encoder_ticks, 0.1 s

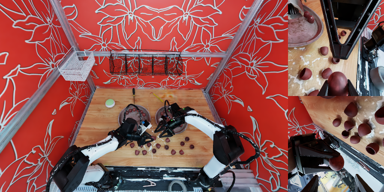R joints 27 99 71 -57 -58 34, 220 -33 151, -34 78 -52, -25 -61 -75, 51. L joints -35 76 34 5 44 -2, 198 14 129, 5 -90 -43, -85 -27 46, 28. Camera -92 60 861, 66 0 -75, 1 -100 1
2352,3171,2856,1402,1386,2432,51,1652,2918,2433,2100,2552,2027,28

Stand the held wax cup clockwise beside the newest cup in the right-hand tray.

2357,3170,2850,1415,1375,2435,52,1654,2922,2427,2115,2570,2036,23
